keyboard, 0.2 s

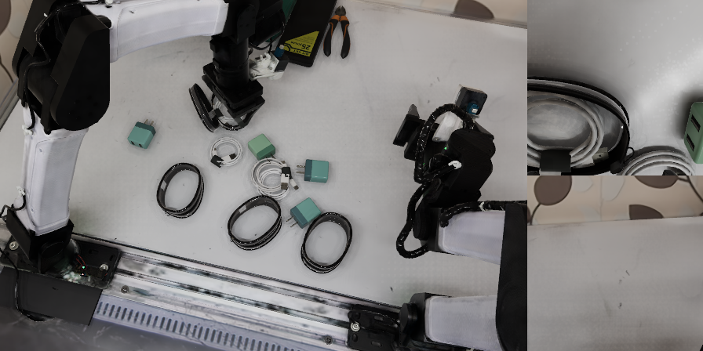R 307 591 389, 26 26 93, 96 3 -28, 93. L -60 645 448, -4 100 -5, 57 -2 -82, 64. Camera 698, 0 90 43, 100 0 0

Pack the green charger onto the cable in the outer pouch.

L> d7 r1 s10 q8 x1
